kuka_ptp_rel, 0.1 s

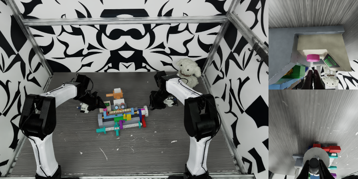R joints 15 113 89 -59 -17 99, 378 -154 93, 4 32 -95, -99 -11 -8, 16. L joints -9 116 82 -40 38 -112, 398 126 75, 7 -63 -77, 99 10 0, 0. Camera -130 -47 861, 64 -1 -77, -1 -100 0

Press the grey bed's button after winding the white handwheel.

R: PTP_REL {A1 -0.06, A2 0.11, A3 0.16, A4 0.02, A5 0.00, A6 0.07}
R: GRIP(11.0)
